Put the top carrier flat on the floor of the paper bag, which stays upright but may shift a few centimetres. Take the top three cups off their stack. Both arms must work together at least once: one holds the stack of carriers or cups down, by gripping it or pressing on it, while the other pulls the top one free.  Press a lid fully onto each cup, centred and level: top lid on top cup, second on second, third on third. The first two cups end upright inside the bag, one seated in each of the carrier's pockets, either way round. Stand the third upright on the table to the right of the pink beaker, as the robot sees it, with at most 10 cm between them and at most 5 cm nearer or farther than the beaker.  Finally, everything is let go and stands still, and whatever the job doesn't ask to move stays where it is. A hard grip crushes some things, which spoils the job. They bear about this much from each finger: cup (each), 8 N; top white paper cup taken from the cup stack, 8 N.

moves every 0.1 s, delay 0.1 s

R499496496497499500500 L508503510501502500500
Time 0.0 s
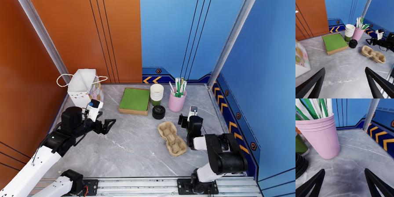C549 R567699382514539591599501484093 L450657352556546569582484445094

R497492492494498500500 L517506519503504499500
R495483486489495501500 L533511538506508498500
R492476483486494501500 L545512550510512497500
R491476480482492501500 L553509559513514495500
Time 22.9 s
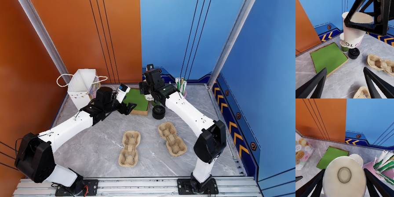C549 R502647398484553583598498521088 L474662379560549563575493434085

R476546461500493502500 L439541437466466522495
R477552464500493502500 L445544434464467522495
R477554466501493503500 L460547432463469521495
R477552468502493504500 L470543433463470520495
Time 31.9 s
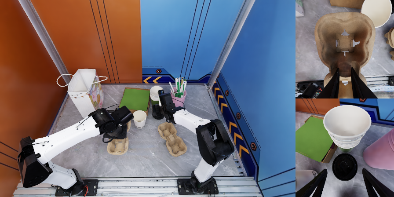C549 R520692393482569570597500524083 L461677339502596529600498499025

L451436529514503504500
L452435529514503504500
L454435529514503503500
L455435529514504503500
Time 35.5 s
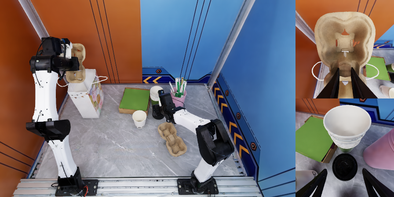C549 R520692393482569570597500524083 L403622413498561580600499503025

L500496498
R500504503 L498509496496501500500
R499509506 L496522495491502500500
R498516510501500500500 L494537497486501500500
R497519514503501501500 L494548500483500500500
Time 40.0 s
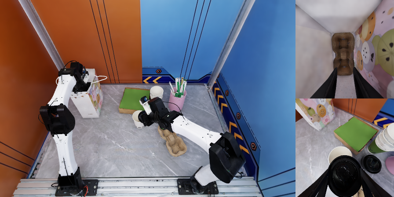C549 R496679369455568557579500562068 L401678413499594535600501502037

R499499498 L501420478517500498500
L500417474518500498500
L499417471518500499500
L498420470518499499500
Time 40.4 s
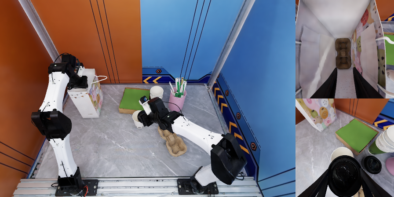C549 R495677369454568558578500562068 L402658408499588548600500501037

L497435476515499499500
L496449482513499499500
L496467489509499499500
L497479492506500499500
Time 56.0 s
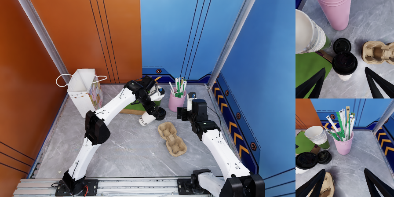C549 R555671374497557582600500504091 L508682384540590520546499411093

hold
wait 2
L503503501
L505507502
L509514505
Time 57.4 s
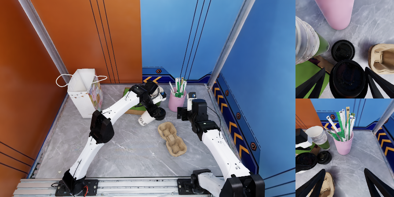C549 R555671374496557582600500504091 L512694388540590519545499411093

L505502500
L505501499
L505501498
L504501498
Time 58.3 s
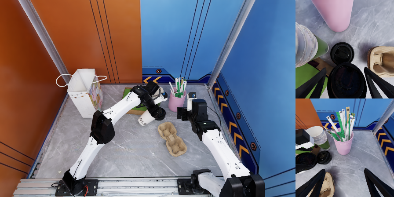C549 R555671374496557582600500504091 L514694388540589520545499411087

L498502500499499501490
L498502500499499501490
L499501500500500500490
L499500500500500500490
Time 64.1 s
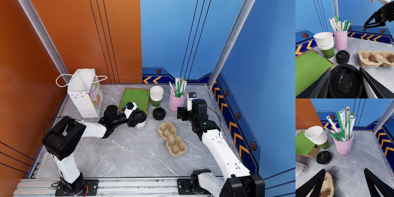C549 R555671374496557582600500504091 L491685375588520544545498411072

L500504500499500500517
hold
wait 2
R486500503
R472499505
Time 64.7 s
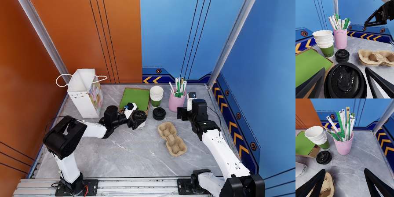C549 R555671374496557582600500504091 L491687375588521543545497411094

R449497512
R437495517501503500500
R434494526502506500500
R438495533503509501500
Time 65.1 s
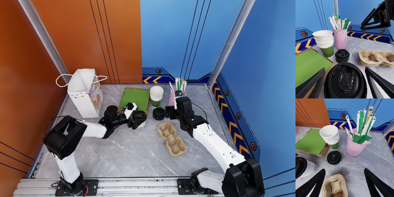C549 R535671378491559580599499512091 L491686375588521543545497411094

R449496543504510501500 L501493500
R455497549504509501500 L501488500
R475499552504508501500 L500478500
R490502553504507501500 L500468500
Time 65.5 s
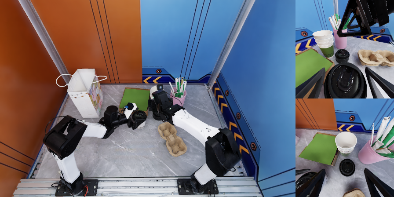C549 R515672391493559580600498509091 L491687375588521543545497411094

R504504542503505501500 L499467500495495505500
R512504534503504501500 L497465500492490508500
R510502520 L496471499487485513500
R503499510 L494481496482482516500
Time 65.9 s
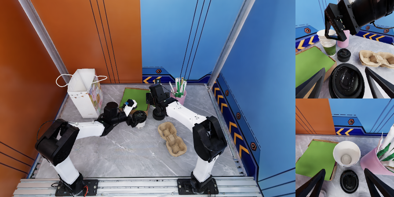C549 R515674404497558582600499504091 L489681376583530548551494414094

R498498505 L492492495477480519500
R498499504 L487498494474478520500
R498499503 L484499493474477521495
R498500503 L482498490474476521495
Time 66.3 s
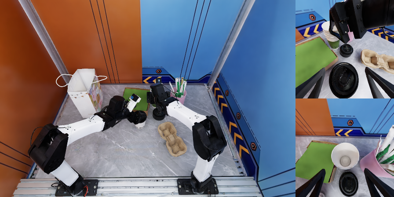C549 R515674405497557582600500504091 L489679376567553552567488426093

R499500503 L482499489474476521500
R499501502 L481504489472476522500
L479510487471476523500
L477509484471476523500
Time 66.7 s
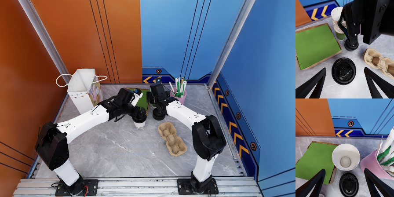C549 R515674406497556582600500504091 L488676377544575549583487445089

L477506481472476523500
L477503479473477522500
L478502479478481519495
L478502478482485516495
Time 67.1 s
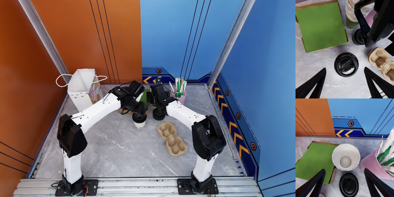C549 R515674406497556583600500505091 L486678377519592535594493467088

L481500479488490511500
L487496483493494507500
L492494487496497504500
L496492492
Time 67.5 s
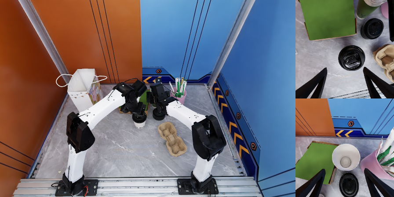C549 R515674406496556583600500505091 L481680373506597524597500477085

L498492495
L499493495
L500494496
L500496497
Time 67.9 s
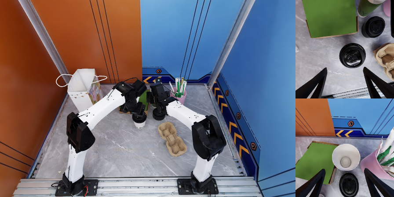C549 R515674406496556583600500505091 L480679372505597523597501477085

L500497499
L500497501
L500498501
hold
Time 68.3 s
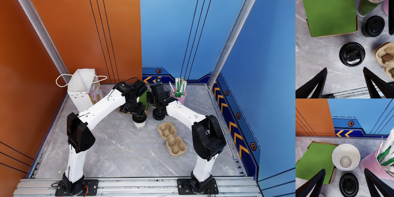C549 R515674406496556583600500505091 L480678371504597523597501478085

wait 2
R499501503500498500500
R497501506501497501500
R498506511501496500500
R500510514501495500500
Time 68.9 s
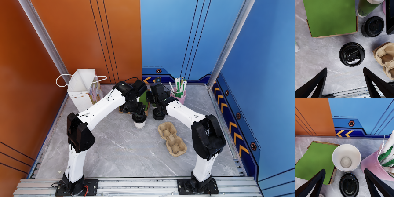C549 R514674406495556582600500506091 L481678372504597523597501478085

R502512515500496500500
R502511514
R500505514500498500500
R498501514
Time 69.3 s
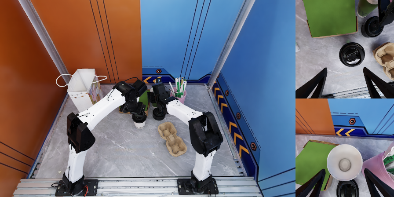C549 R516679411494558581600500508091 L481678372504597523597501478085

R498497515501499500500 L502502501500503500500
R499498514 L505504503500506500500
R499500513 L512508506500513500500
R500502512 L518512509500520500500
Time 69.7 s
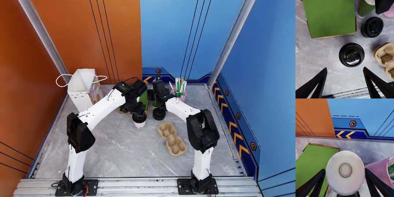C549 R515678416493556582600500508091 L481678372505597524597501476085

R501503508 L522516510499523500500
R501503506499500499500 L523515510500523499500
R501504502 L519513507500518498500
R501505500 L514512505500513498500
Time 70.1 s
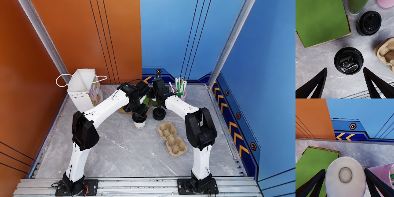C549 R515678419493555583600501508091 L485683374507597521591503459085

R501505498 L510512503500508497500
R501505498 L507516501499506498500
R502505498 L505516499499504499500
R501504498 L506508500500503498500
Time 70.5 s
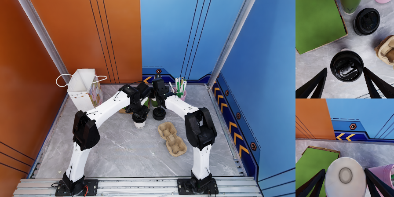C549 R515678420493555583600501508091 L487688375509597521588502453085

R501504498498500499495 L506502501501502497500
R501504498498500499495 L504500500
R501504499498500499495 L503499500
R501503499 L502498499
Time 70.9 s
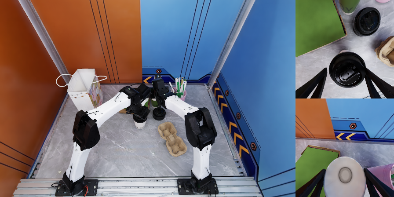C549 R515678419493556583600500508088 L488689376510597521588501452085

R501503499 L501498498
R501503499 L500498498
R501503499 L500498498
R501503499 L499498498
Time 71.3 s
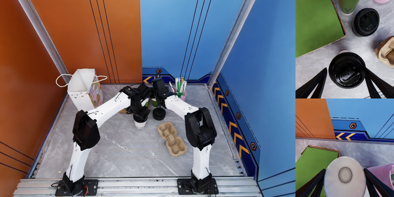C549 R515678419493556582600500508088 L488690376511597521587500451085

R501503499 L499498498
R501502499 L499498498
R502502497498500499500 L499498499499501500495
R502501495496500498500 L500498499499500500495
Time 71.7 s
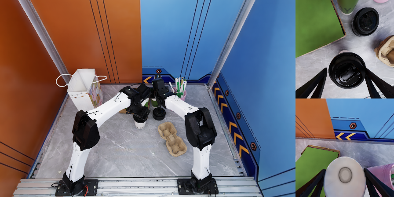C549 R515678419493556582600500508088 L488690376512597521587500451084

R503493494495500498500 L499498499500500501490
R504486492494500497500 L500498500500500500495
R503469493495500498500 L500497500500500500495
R503453494497500499500 L500497501500500500495
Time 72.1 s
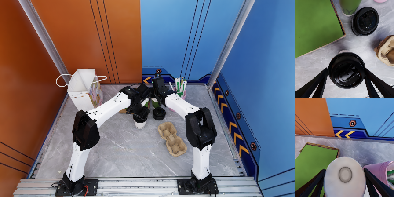C549 R516677418495562579600497508088 L488690375512597521587500450082

R501438498500500500500 L501494501500500500505
R500434499502500501500 L501491502
R498443502504500502500 L502483503502500499500
R497457504505500503500 L502478503502500499500
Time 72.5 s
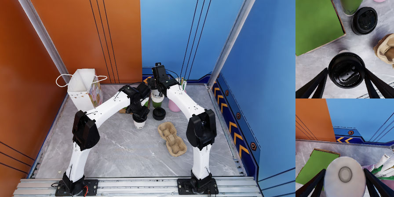C549 R515656419494560580600498508088 L488687375511597520587500450081

R498481502 L501466503506500497500
R499495501 L500458502508499496500
L489451501511497495500
R499495502 L480439501514495494500
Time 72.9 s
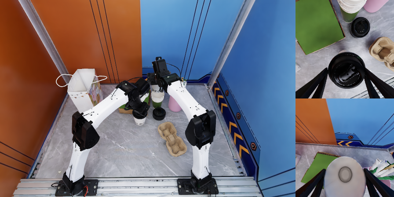C549 R515650419494559581600499508088 L488677375514596524587500450081

R498493502503500502500 L465430502516492493500
R498492503503500502500 L455429503517489493500
R498492503503500502500 L446436506516487494500
R498492502503500502500 L444443508515486495500
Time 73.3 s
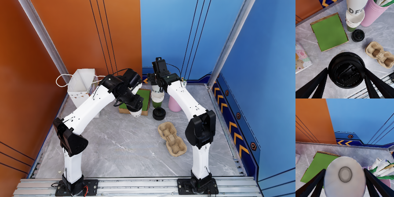C549 R515651419494559580600498508088 L479655374520589540589501455081

R498492502503500502500 L447446507514486496500
R498493502503500502500 L449446507514487496500
R499494502 L448444508514487495500
R499496501 L446442508515487495500
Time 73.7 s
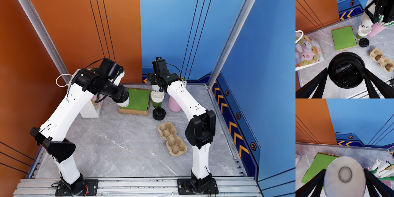C549 R515650420493558581600499509088 L462637375517582554595501468081

R500497500 L442446508514487496500
L441452509513488497500
L437463512511489498500
L437471515509490498500
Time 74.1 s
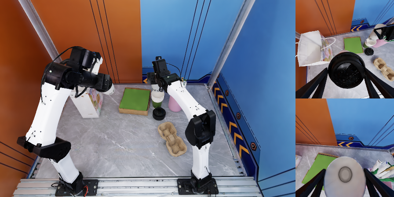C549 R514649420493557582600500509087 L442620378512572568599501483081

L435480518508491498500
L436484522508492498500
L438491526506493499500
L441490529507494499500
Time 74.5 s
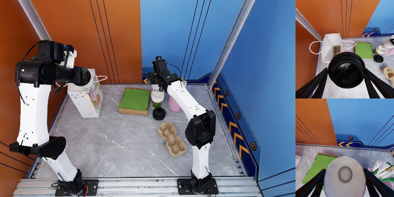C549 R514649420493557582600500509087 L417614380501568573600500499081

L457492529507497499500
L470499526504499499500
L488502520
L496500516503503499500
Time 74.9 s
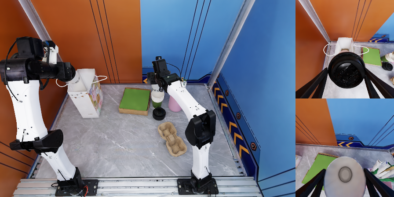C549 R515649420493557582600500509087 L401611385494565576600500507081

L500501513502502499500
L499500512
L498498512503501499500
L498498512503501499500
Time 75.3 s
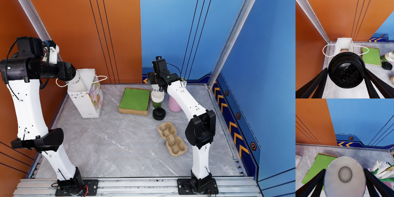C549 R515649420493557582600500509087 L402611385496565576600500505081

L498501513
L498501511
L499499508
L499498504
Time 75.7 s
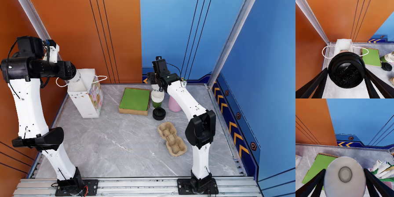C549 R515649420493557582600500509087 L401612388497564576600499505081

L499498501
hold
hold
hold
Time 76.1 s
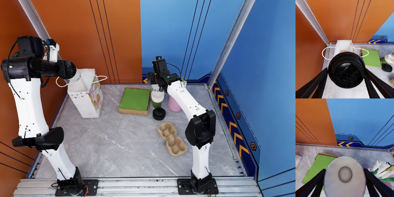C549 R515649420493557582600500509087 L401611389497563577600499505081

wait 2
R495500490500499500500 L511501490498503501500
R490501480500497500500 L522503482497506501500
R480503462500493499500 L542504466495512501500
R469504449501490500500 L558499452496516501500
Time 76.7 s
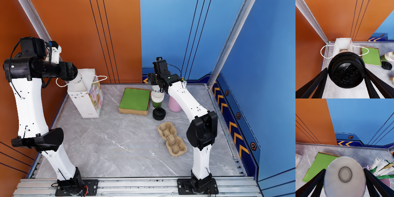C549 R515649416493558581600500509087 L404615387499567574600499502081

R461506443501488500500 L562499448496518502500
R461508444502489501500 L558507448494517502500
R465515449502490501500 L546527458488513503500
R469524452502492500500 L537543468483510505500
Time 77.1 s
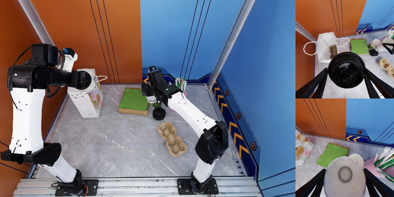C549 R504650396481558579597500523087 L425615373515570570598499480081

R471533455502493499500 L525559479478506507500
R472537457502494500500 L518567485477504508500
R473539458503495500500 L511574489476502508500
R473538460503495501500 L508574493477501508500
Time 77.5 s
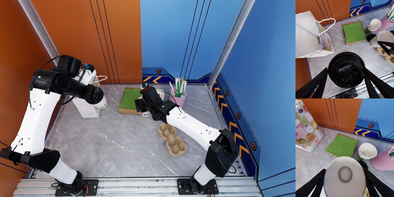C549 R495661379473560576594500534087 L435636367516586549595499470081

R473538460504496502500 L507570497481501507500
R474538461504496502500 L507569501483501507500
R480543471504498502500 L506569503487500506500
R487546482504500502500 L505567504491500505500
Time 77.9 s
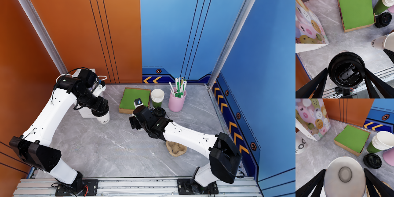C549 R486675363466560572590499543087 L437659365511596528595499467081

R494541495504502502500 L503562505496499503500
R496537502504503502500 L503557507
R495529504503502501500 L503544508
R496524503503502500500 L503533508503499500500
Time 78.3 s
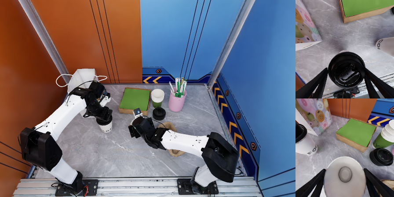C549 R485687360465558573590500543087 L437681365508598519594499467081

R497518502 L503520507504499500500
R498516501 L502516503
R499516499 L501512500
R500516499500501497500 L500508498
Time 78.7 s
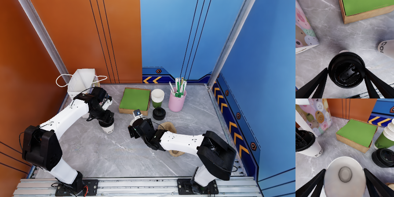C549 R484688361464556575590502543087 L438689367509597523594499467081

R501517498500501497506 L500505496
R502517498499501496506 L499504494498499502500
R502518498499501496505 L498504493497499502500
R502515498499501496500 L498503492497499502500
